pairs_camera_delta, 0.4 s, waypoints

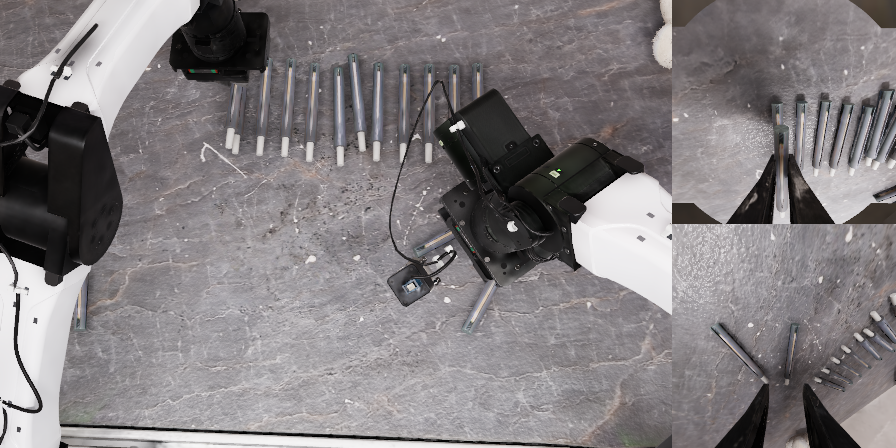R 143 11 794, -10 13 99, -56 -83 5, 35. L -117 -172 894, 9 28 96, 99 3 -10, 13. Camera 838, 0 -33 -94

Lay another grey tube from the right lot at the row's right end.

R: position x=+20 y=+37 z=+15 rotation rx=-8.6 ry=-0.5 rz=-24.8 grip=+1 | L: position x=-29 y=-6 z=+18 rotation rx=+1.2 ry=-5.6 rz=+0.4 grip=-13
